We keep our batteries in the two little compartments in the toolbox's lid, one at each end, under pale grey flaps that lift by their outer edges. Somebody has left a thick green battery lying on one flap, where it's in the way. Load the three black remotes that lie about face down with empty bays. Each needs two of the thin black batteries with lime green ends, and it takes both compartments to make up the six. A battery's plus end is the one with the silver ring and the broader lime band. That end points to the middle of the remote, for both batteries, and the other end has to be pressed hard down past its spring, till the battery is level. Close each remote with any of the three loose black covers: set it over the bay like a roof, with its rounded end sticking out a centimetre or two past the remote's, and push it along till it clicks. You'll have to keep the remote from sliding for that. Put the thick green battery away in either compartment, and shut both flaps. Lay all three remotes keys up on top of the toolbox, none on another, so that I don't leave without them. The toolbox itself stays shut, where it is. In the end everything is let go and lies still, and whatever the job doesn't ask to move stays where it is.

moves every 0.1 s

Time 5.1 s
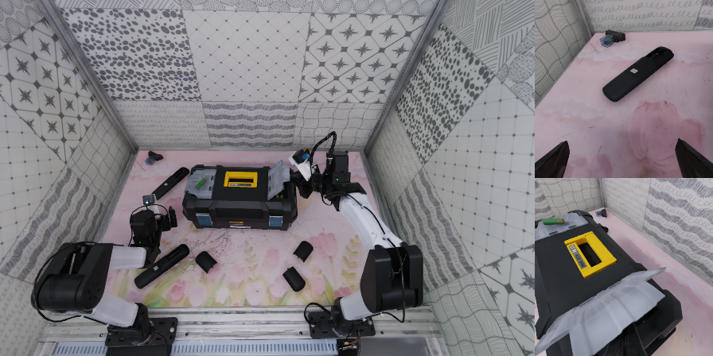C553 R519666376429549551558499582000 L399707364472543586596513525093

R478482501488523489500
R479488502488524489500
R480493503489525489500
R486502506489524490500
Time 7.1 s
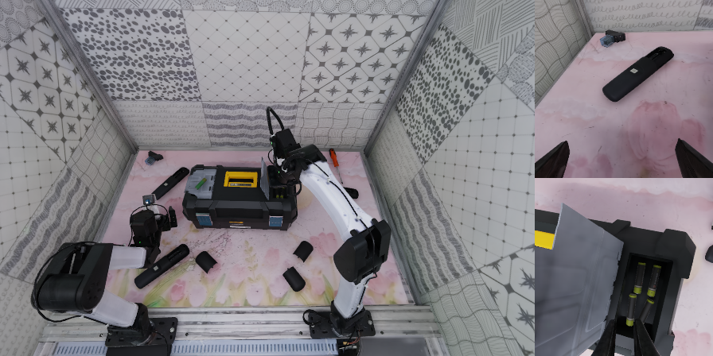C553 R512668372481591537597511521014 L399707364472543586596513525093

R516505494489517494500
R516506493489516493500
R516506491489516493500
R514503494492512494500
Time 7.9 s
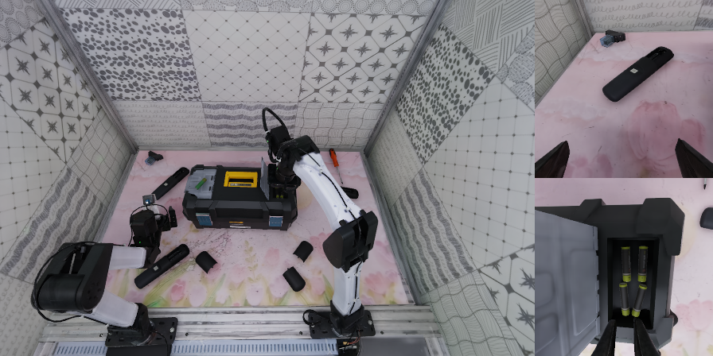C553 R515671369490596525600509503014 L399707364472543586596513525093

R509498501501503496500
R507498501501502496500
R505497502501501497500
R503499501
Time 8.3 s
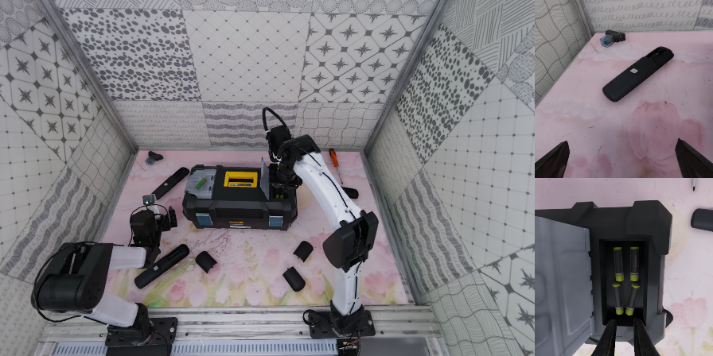C553 R517670369494596526600506501014 L399707364472543586596513525093

hold
R500503500
R500502500
R500503500
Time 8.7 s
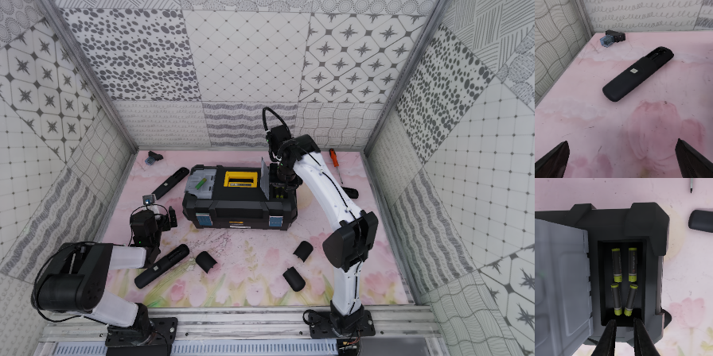C553 R517670369495596527600505501014 L399707364472543586596513525093

R500502500
hold
hold
R514501503500506501540 L498500508497504500477
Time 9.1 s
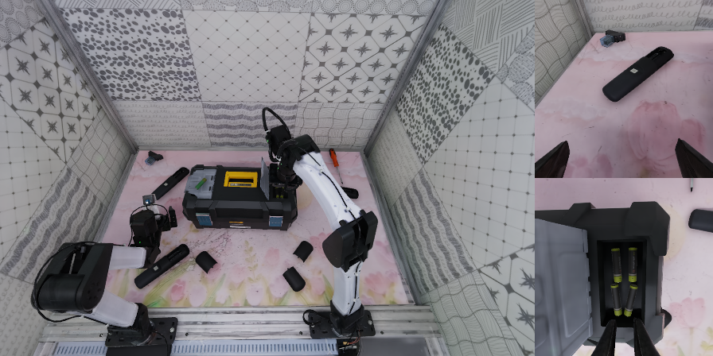C553 R517670369495596526600505501024 L399707364472543586596513525088

R529501507501511502540 L496500515494507500477
R532501507501512502536 L495500518493508500488
R539496509503516503516 L498501523491512500500
R539489509505517503508 L501508523487515501500
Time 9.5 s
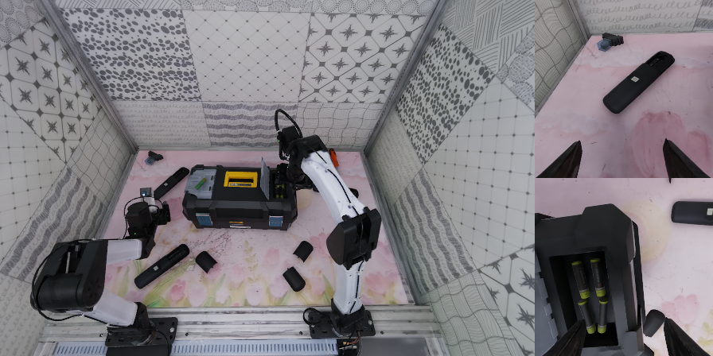C553 R527675372499597523599504488069 L396705370477547585597513519071

R536488508506517504500 L502510522486516501500
R539491510506519503500 L504511525485518501500
R541495511506521503500 L507513526483520500500
R533495509505518502500 L507513521485517500500
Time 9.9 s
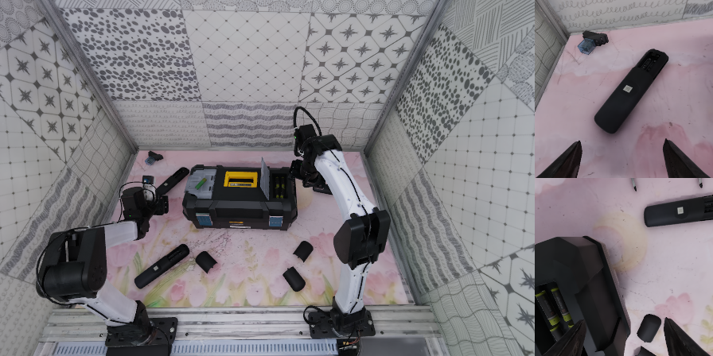C553 R539676375502597524595506469069 L395706380489556582599515503071

R533497511506520501500 L508511522484518500500
R534500513506522501500 L508512524482520500500
R534507515505526500500 L506509531481522500500
R534513516505528500500 L505507532480523500500
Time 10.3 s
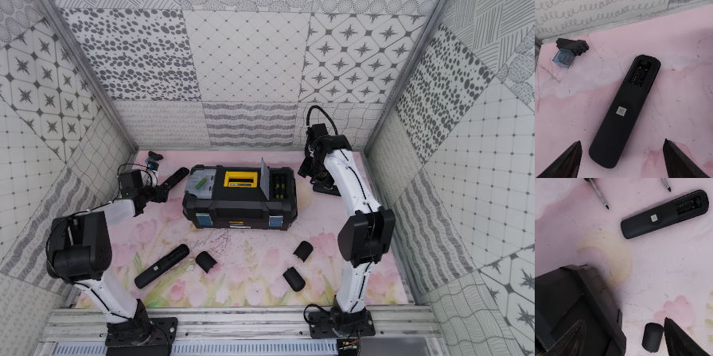C553 R549677379507596527586508450069 L395705393501566575598515485071

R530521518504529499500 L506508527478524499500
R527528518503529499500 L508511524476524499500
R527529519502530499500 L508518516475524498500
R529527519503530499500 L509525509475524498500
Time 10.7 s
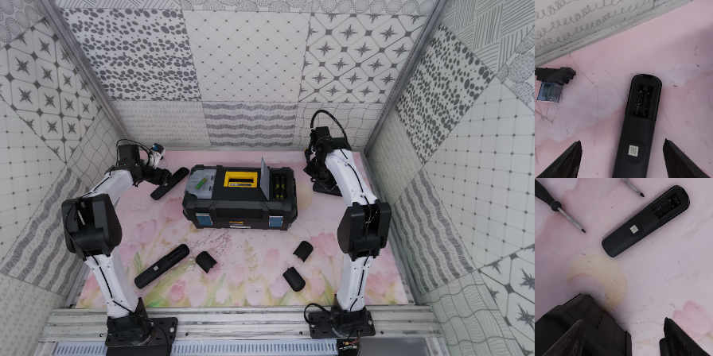C553 R556686384515596524570507429069 L395704408514576563592513463071

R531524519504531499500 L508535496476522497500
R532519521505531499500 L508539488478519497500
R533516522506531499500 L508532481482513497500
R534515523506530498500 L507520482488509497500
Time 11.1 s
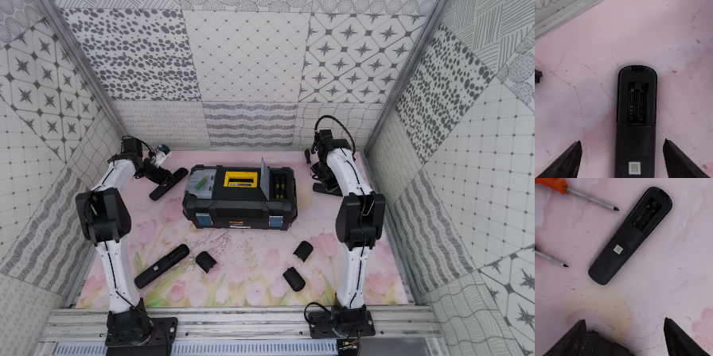C553 R564694389521596520546508412069 L395713409523585547585506448071

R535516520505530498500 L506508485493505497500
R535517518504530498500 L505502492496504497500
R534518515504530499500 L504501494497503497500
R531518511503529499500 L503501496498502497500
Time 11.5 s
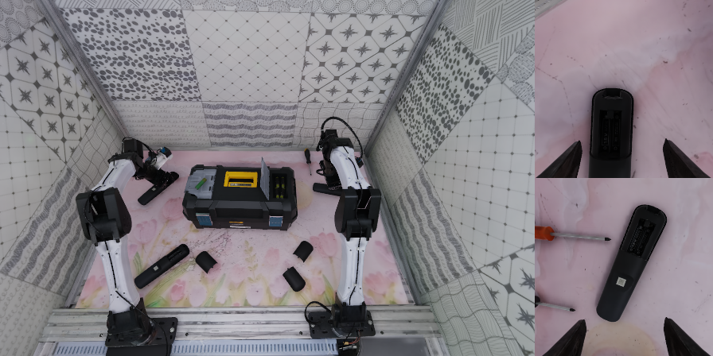C553 R572702397526595517520512403069 L396713407525587543584503445071

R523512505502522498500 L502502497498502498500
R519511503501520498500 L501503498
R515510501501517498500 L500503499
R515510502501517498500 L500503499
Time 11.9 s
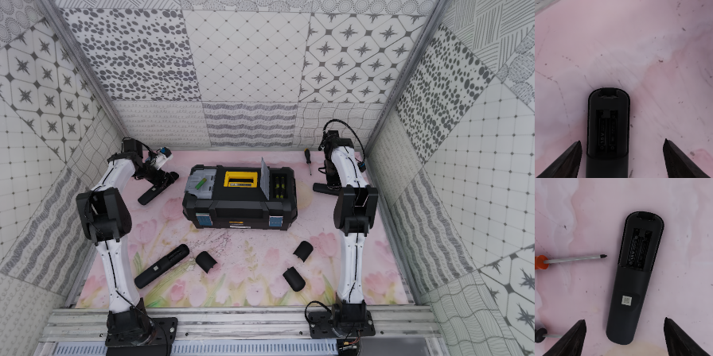C553 R576706399529595514502514401069 L397713406527587542583501444071

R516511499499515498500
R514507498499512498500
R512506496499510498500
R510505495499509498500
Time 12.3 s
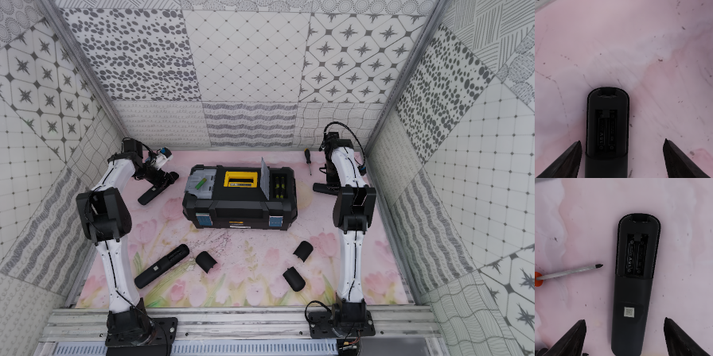C553 R578709400530595511492514401069 L397714406527587541583501444071

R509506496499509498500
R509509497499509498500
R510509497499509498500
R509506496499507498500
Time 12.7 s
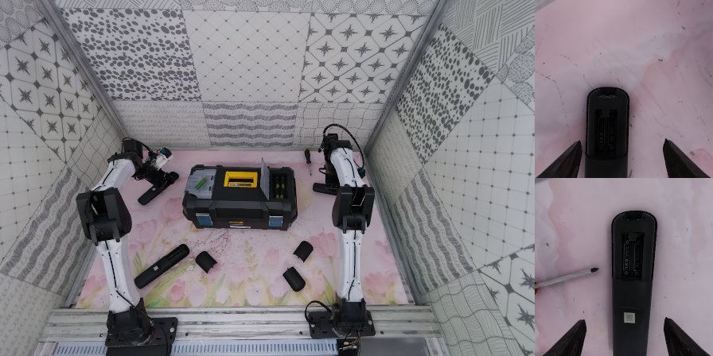C553 R578712400531595509485514402069 L397714406527587541583501444071

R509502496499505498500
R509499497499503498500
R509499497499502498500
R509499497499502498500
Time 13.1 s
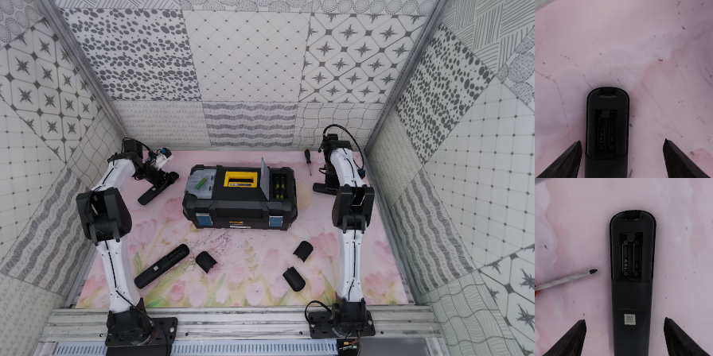C553 R578712400531595509484515402069 L397714406527587541583501444071

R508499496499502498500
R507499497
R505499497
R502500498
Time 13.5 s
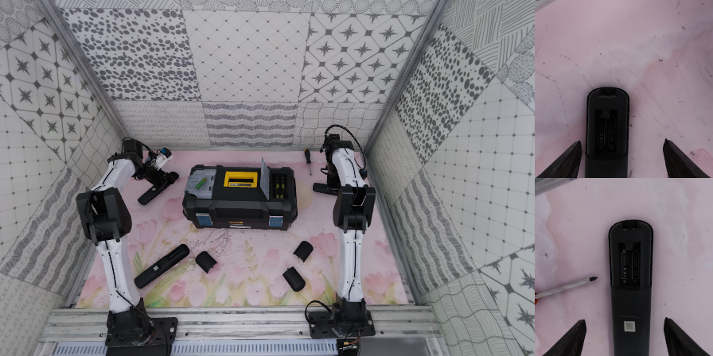C553 R580712400532594508482514403069 L397714406527587541583501444071

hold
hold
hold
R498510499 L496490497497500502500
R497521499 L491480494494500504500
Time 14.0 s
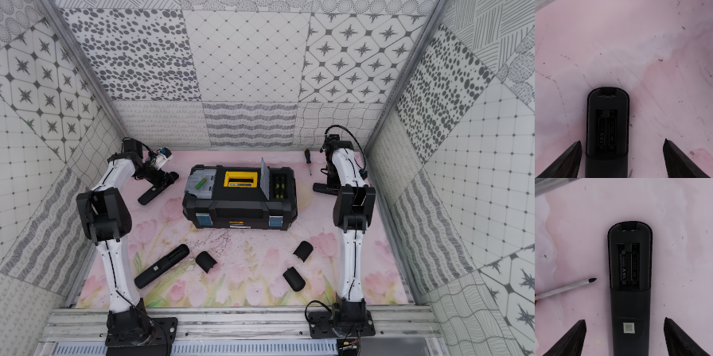C553 R581714399533594507482514403069 L396713406527587541583500444071

R497524499 L482480488491500506500
R497517503 L476486481489501508500
R498509507503499501500 L476498474487501507500
R498507506503499501500 L479506474486501507500
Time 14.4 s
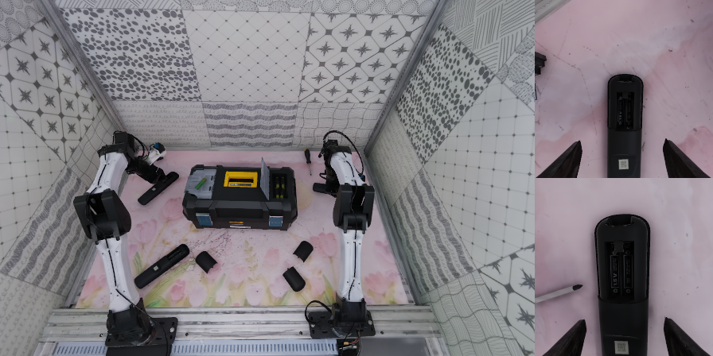C553 R581719399533594506482513402069 L389707404522591536583502444071

R497507503 L488506479488502505500
R497508501 L495506485492502504500
R497506501 L498507489494502503500
R497505502 L499508491495501502500
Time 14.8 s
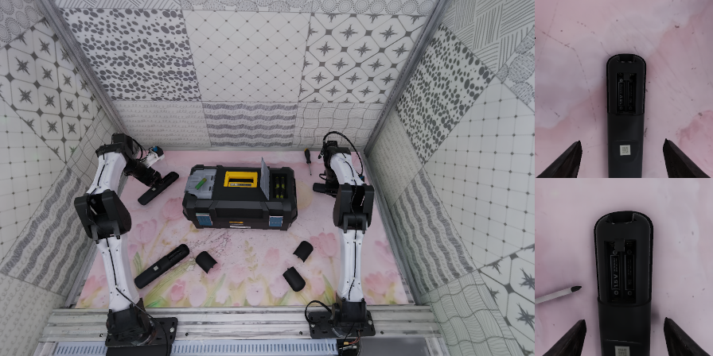C553 R581720399533594507482513403069 L387709401519593530582501443071

R497505502 L499510492495501502500
R497505501 L499512492495501502500
R497506500 L498513492495501502500
R497507500 L498512492495501502500
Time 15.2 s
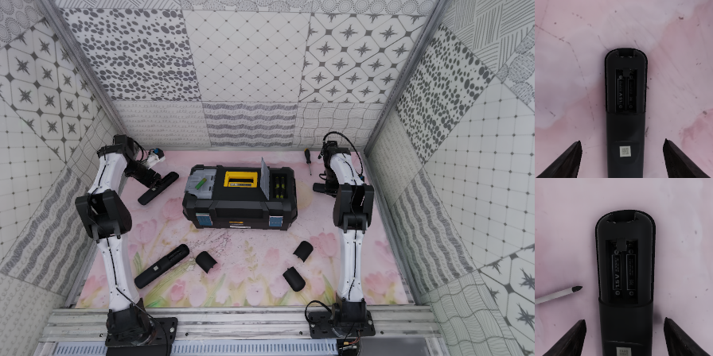C553 R581721399533594507482514403069 L386712401518594528582501443071

R497506500 L499509493496501502500
R497504501 L499507494497500501500
R497504500 L500504494
R497504500 L500503495
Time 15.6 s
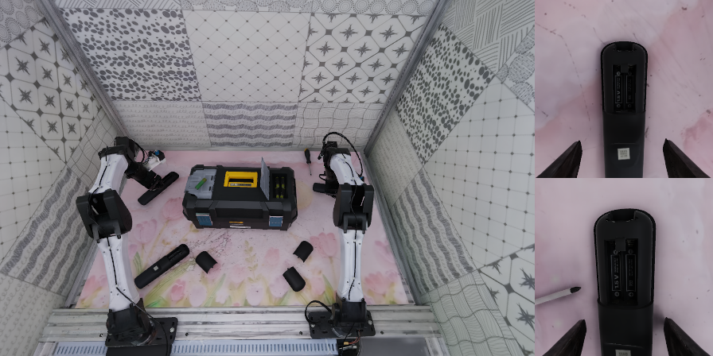C553 R581722399533594507482514403069 L386714400518595526582500443071

R497503500 L499500496
R497501501 L499498497
R497500501 L499497498
R498500500 L500497498
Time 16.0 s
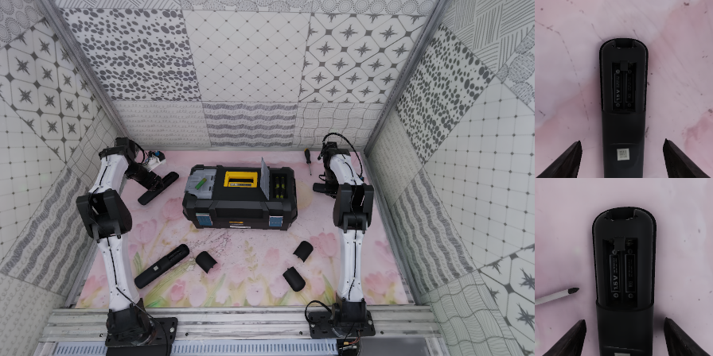C553 R581722399533594508482514403069 L386715399518595525582500443071

R499500500500499501460 L500497498
R499500500500500500460 L500497498
R499499500500499500480 L501496499
R499499499500500500482 L501495499
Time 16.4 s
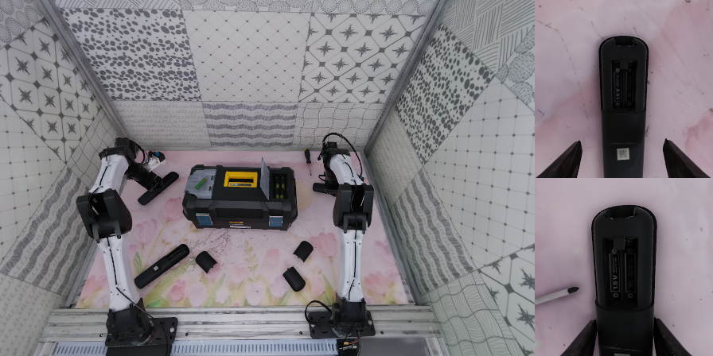C553 R581722399532594508482514403049 L386715399517595525582500443071

R500499499500500500482 L501496500
R500499499500500500482 L500496500
L500495501
L500495501
L500495501
L500495501
L500495501
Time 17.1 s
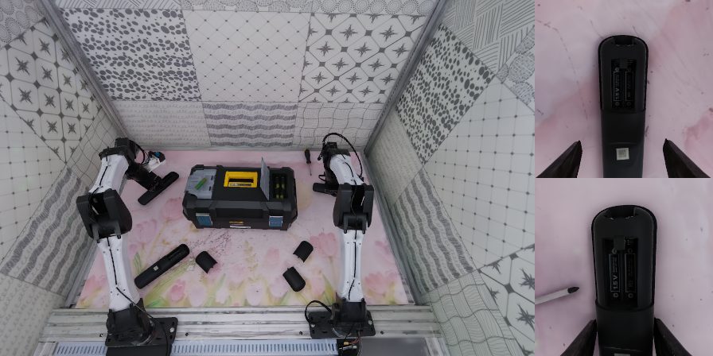C553 R581722399532594508482514403049 L386715399518595525582500443071

L500496501
L500496501
L500497501
hold
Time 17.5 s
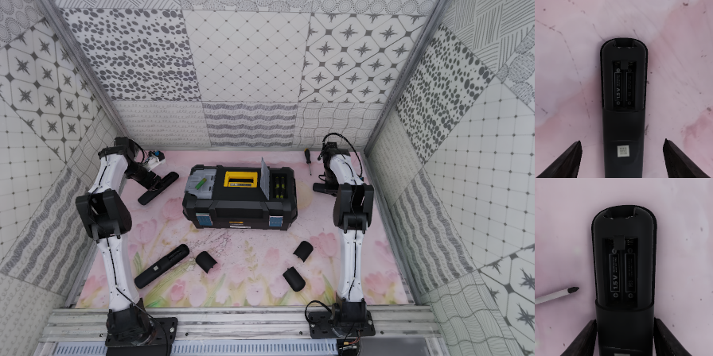C553 R581722399532594508482514403049 L386714399517595526582500443071

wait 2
R500491499 L503510501500501501500
R500482499 L505521501
R500474499 L504527499
R500466501 L501527501
R501462504503493500490 L500519505
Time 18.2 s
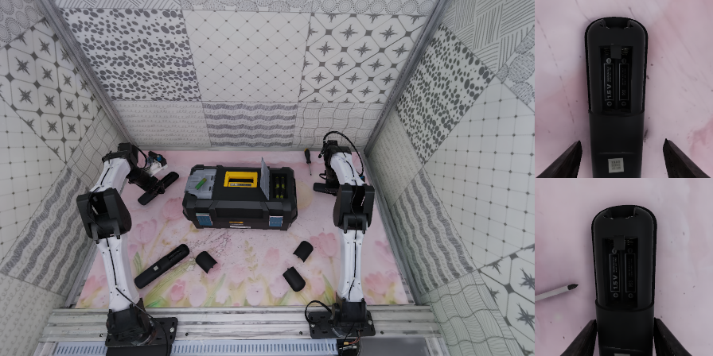C553 R580718398532595505483511402049 L386721397518596523582499443071

R500463502503487499490 L499513507503501501500
R497466497502480499490 L499509506
R493465496504475500490 L500508503
R492469496506473500490 L501509501
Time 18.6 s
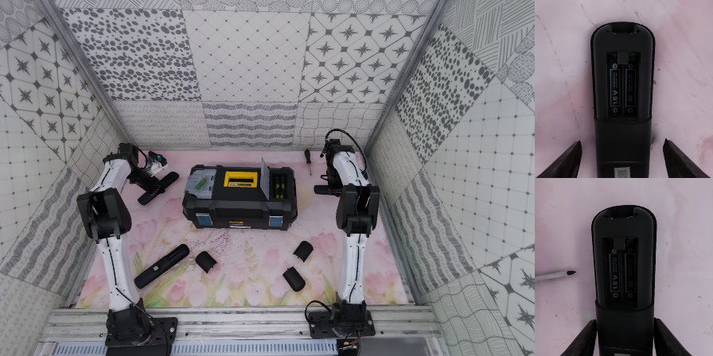C553 R579713392530595506500507400049 L386722399517595525582501442071

R491474497507471500490 L502509500
R490479498508471500490 L501508500
R489483499509471500490 L501508500
R488485499509470500490 L501507500
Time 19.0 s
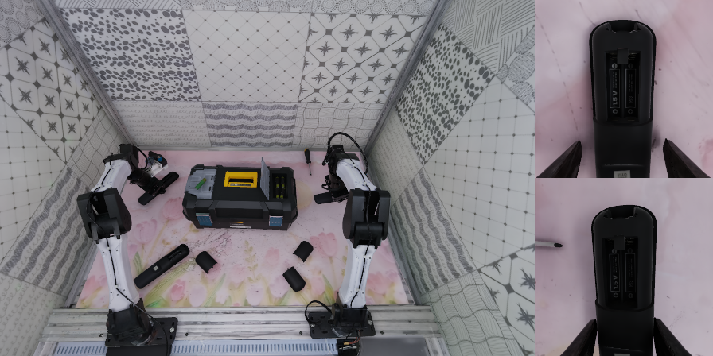C553 R577710383525596512527505404049 L386722399517595526582501442071

R487485500509470500490 L501506500
R489484502510470500490 L501505500499500500460
R490484502510471501490 L501505499499500500460
R490485502510471501490 L501505499499500500478
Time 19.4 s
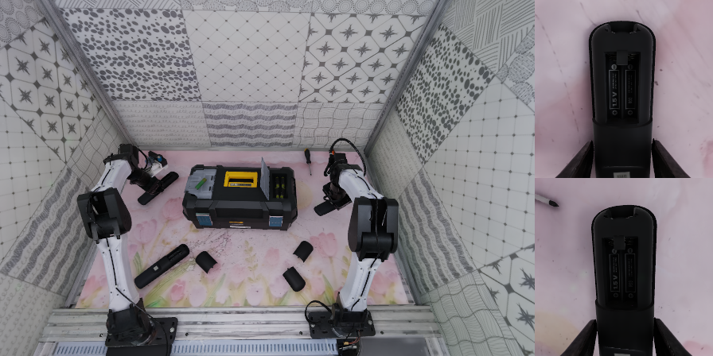C553 R574710376518597518553505415049 L386722399517595526582502442049

R490486503509471501490 L501505499499500500482
R490487504509471501490 L501505499499500500482
R492487505509471501490 L501505499499500500482
R493488504509471501490 L501505499
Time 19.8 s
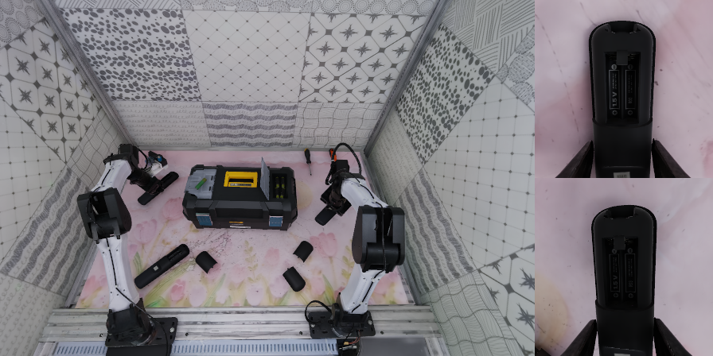C553 R571711370510597522574507433049 L386722399517595526582502442049

R493488504509471501490 L501505499
R492488503509470501490 L501504499
R492489503509470501490 L501504499
R492489502510470502490 L501504499
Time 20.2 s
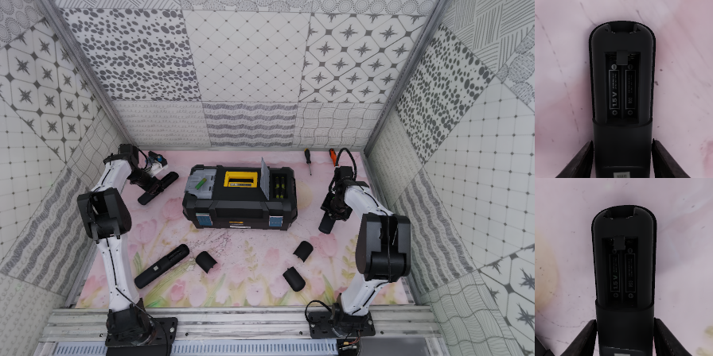C553 R569712365502597523589509456049 L386722399517595526582502442049

R491489502510471502490 L501504499
R490489501510471502490 L501504499
R489489501510470502490 L501504499
R490491500509470502490 L501504499
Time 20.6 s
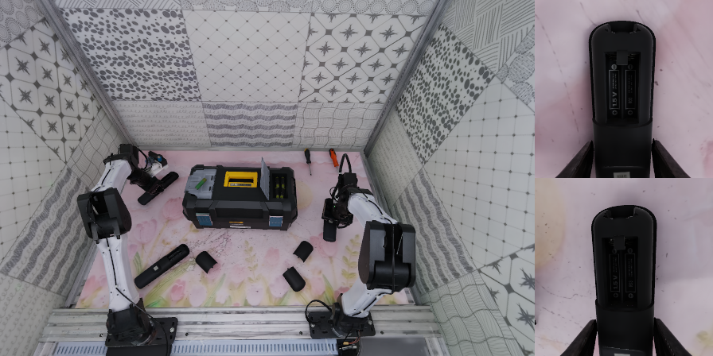C553 R567712359493597523598511482049 L386722399517595526582502442049

R490492500509470502490 L501504499
R490495500509470503490 L501504499
R490497500509470503490 L501504499
R491501501509470503490 L501504499
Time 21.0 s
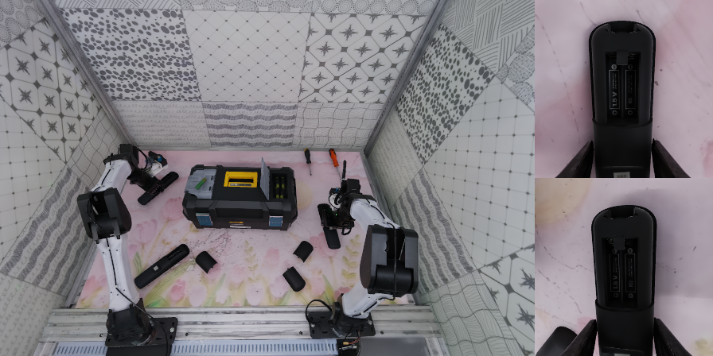C553 R565715354485597520599514509049 L386722399517595526582502442049

R491503504510470503490 L501504499
R493505508510473503490 L501504499
R494506512509478503490 L501504499
R495506514508483503490 L501504499
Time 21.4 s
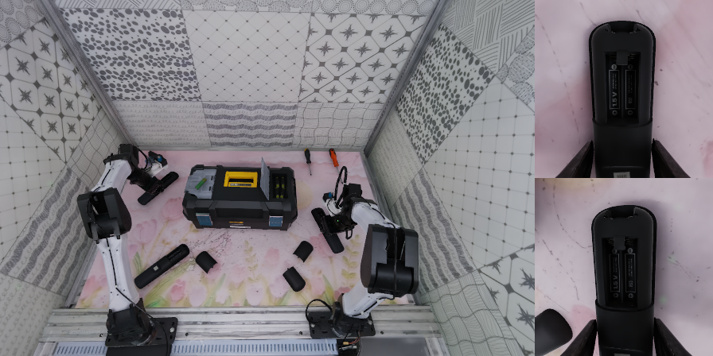C553 R563718351479596518593515533049 L386722399517595526582502442049

R496507514507489503490 L501504499
R497507512506493503490 L501504499
R498506513506496503490 L501504499
R498505514505498503490 L501504499
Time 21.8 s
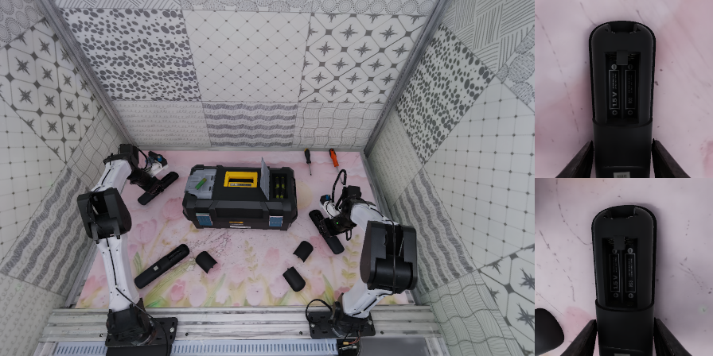C553 R563721351477596517590514540049 L386722399517595526582502442049

R498505514505499503490 L501504499
R498505514505499503490 L501504499
R498503513505500503490 L501504499
R498502512504500503490 L501504499
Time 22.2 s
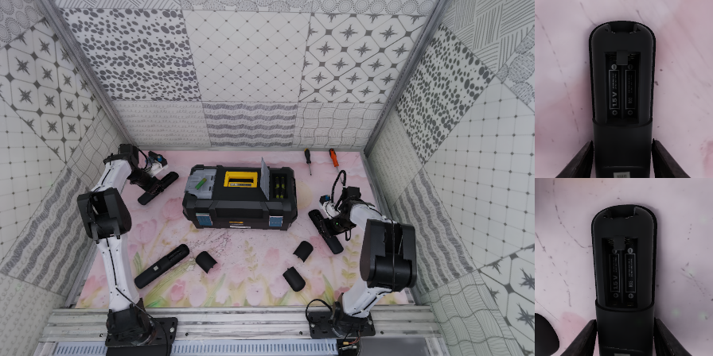C553 R563722352476595519590514541049 L386722399517595526582502442049

R498502511503500503490 L501504499
R498502510503500502490 L501504499
R498501510503500502490 L501504499
R498501510503500502490 L501504499
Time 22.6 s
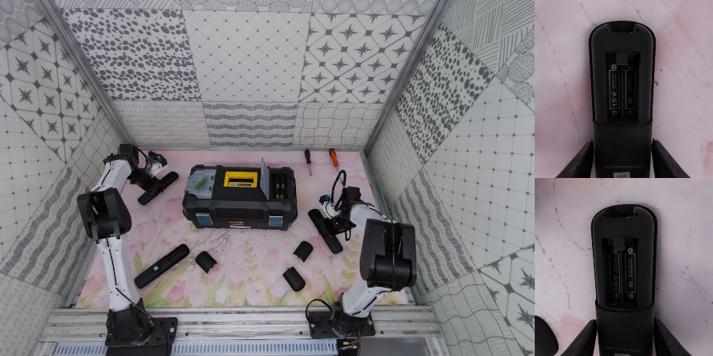C553 R562722353476595519590514541049 L386722399517595526582502442049

R499501509502500502490 L501504499
R499500508 L501504499
R499500508 L501504499
R499500507 L501504499
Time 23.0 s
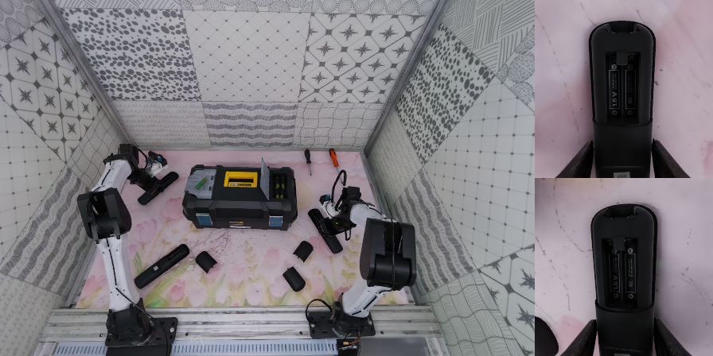C553 R562722353475595519590515541049 L386722399517595526582502442049

R499500507 L501504499
R499500507 L501504499
R499500507 L501504499
R499500507 L501504499
R499500507 L501504499
R499500506 L501504499
R499500506 L501504499
R499500506 L501504499
R499500506 L501504499
R500500506 L501504499
R500500506 L501504499
R500500506 L501504499
R499500505 L501504499
R499500505 L501504499
R500500505 L501504499
R500500505502500500514 L502495499
R500500505502500500514 L502487499
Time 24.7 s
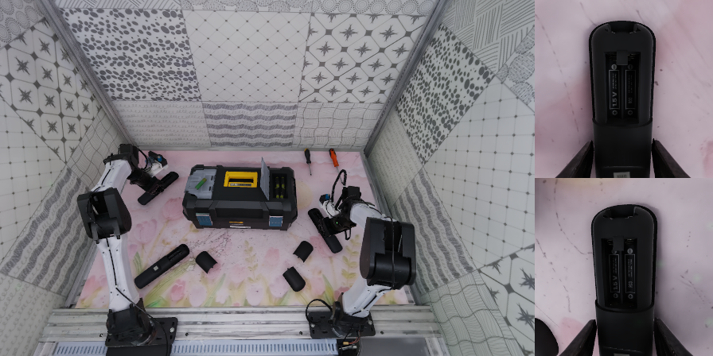C553 R562722354474595520590516541055 L386722399517595526582502442049

R500500505502500500511 L502479499
L502470500
R500499498 L498463489499500497490
R500500497 L494460477498500495490
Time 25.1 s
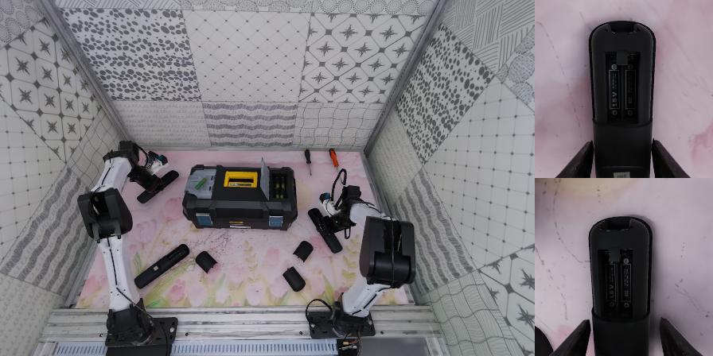C553 R562723356474594522590515541061 L387720398517596523581500441049

R500500497 L493461471497500494490
R500490497 L493456463499501494490
R500482497 L492452462502501494490
R501473498 L494452458503501494490
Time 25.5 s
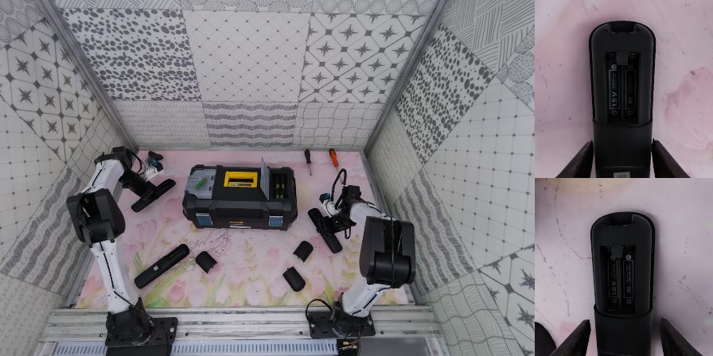C553 R562722354474595520590516541061 L386717385521597514581491442049

R501472501 L495457472505501495490
R498465504503501499500 L496463472505501495490
R495462505502503499500 L496467469505502495490
R493458506502504498500 L496469460504502494490
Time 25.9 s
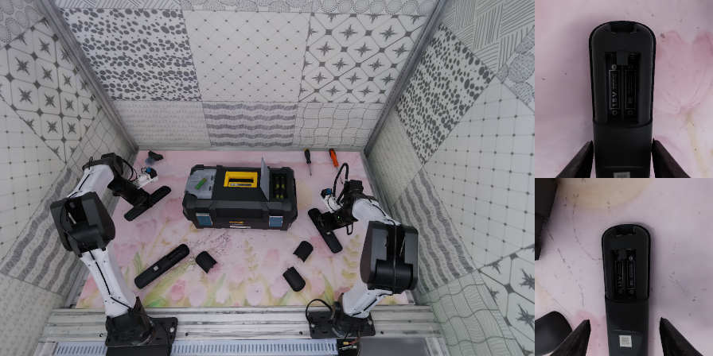C553 R561714356474594520590516540061 L385713372525596511580486442049

R494464505502503498500 L495467472506501496490
R491464506501504497500 L495467474507501496490
R489463508500506497500 L497469472507502496490
R485458512501507496500 L498471463505502495490
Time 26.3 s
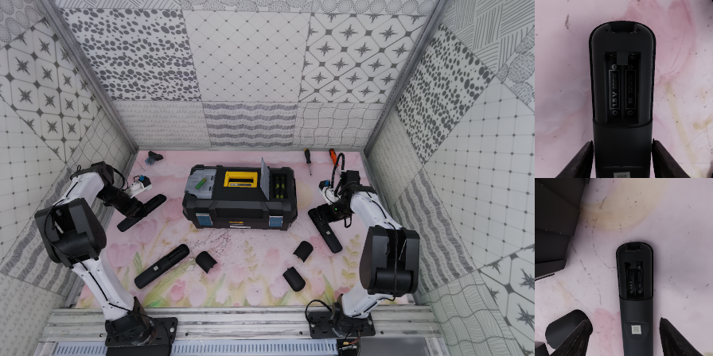C553 R557705359476595521591515537061 L384711361528596510579483441049

R489464510501506497500 L496472472505501496490
R490465508501507497500 L498472472506501496490
R489465508500508496500 L502474467505502496490
R485460511500508496500 L505475458504503495490
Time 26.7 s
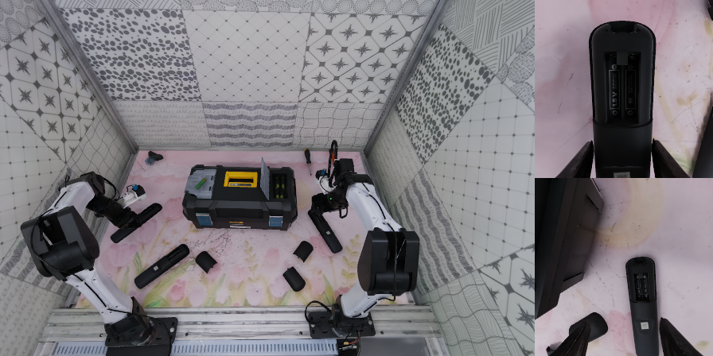C553 R552694363478595524593513533061 L383709349530595509578481441049

R488468509500507497500 L503474470505502496490
R491472507499508497500 L508475470505503496490
R492473506497508496500 L514477467505504496490
R488465510498508496500 L518479459504504496490
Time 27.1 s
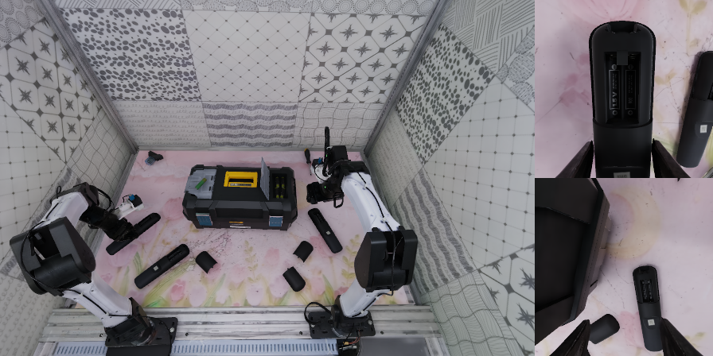C553 R548684367481595525595512528061 L386708338532594508576479438049

R491470508500506496500 L513478470505503497490
R489474505500507496460 L519479475506504498490
R486477505498508496460 L526482475506506498490
R479473511499508496473 L534483471506507498490
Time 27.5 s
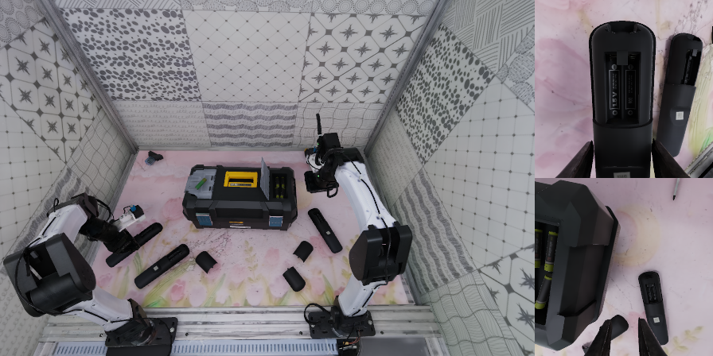C553 R542676371484595527597510524020 L391706327532594507573480435049

R484477509500507496493 L528483480507506498490
R482486507499508496500 L531484488508506499490
R478492507499508496500 L536486492508506500490
R470494512500508496500 L544487491508507500490
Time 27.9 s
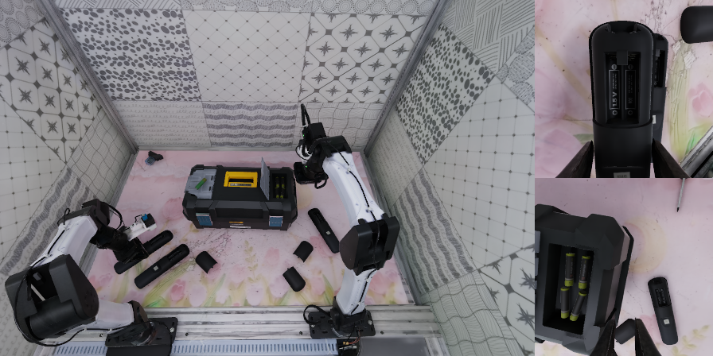C553 R533671375486595527598509519016 L402706322532595508566484427049

R476495509500507497500 L533487494507503500490
R477497509501508497500 L531488497507501500490
R478499511501509496500 L534490500507500500490
R472500514502508496500 L542491499507502501490
